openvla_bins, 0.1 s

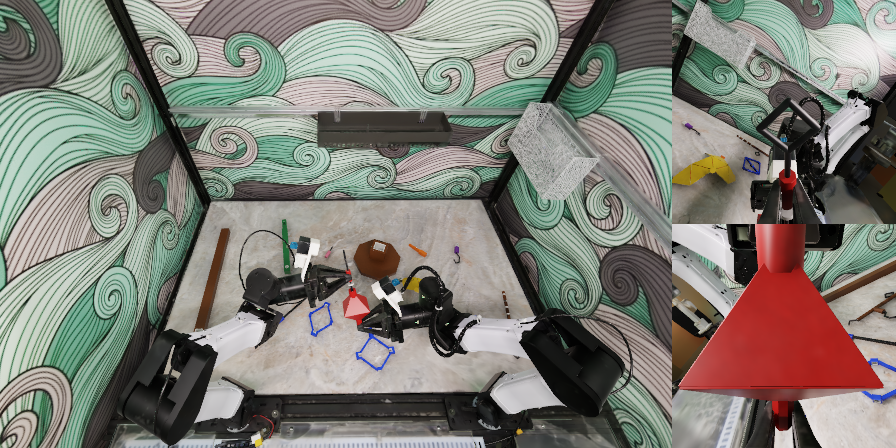R 63 245 741, -98 18 1, -6 -34 94, 12. L 22 120 694, 98 -21 -3, 4 32 -95, 10. Camera 876, 1 -65 -76

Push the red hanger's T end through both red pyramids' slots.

128 128 128 128 128 128 0 128 130 129 129 128 128 0
